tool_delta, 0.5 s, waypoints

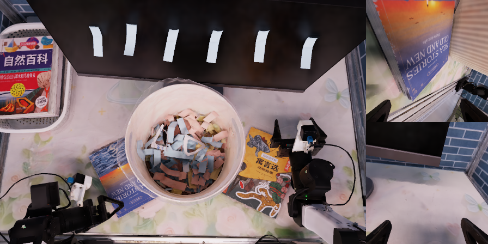R 311 826 207, 0 21 98, 100 -10 2, 89. L -204 873 -31, 69 70 17, 64 -71 29, 89. Camera 938, 0 97 25, 100 0 0

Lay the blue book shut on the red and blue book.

L509518520500504495500
